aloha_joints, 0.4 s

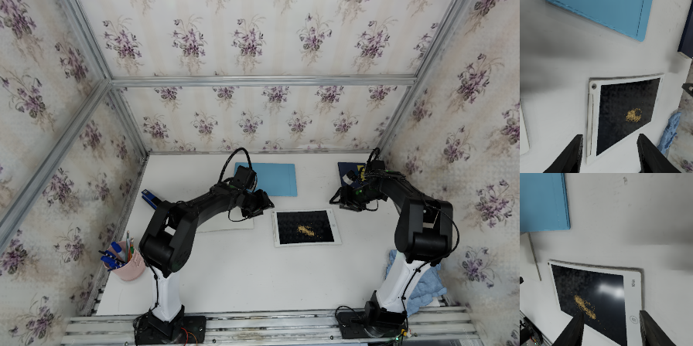R joints -9 111 79 -49 -34 1, 394 -270 77, 22 53 -82, -6 -83 -55, 49. L joints -30 112 77 -23 26 -48, 373 6 83, 20 -62 -76, 11 -76 64, 47. Camera -129 56 882, 65 -3 -76, -3 -100 2
[-0.517, 1.954, 1.351, -0.410, 0.455, -0.834, 0.52, -0.164, 1.933, 1.372, -0.860, -0.588, 0.018, 0.54]

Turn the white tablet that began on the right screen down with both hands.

[-0.573, 2.042, 1.394, -0.372, 0.406, -1.002, 0.51, -0.215, 1.999, 1.348, -0.878, -0.651, 0.058, 0.53]
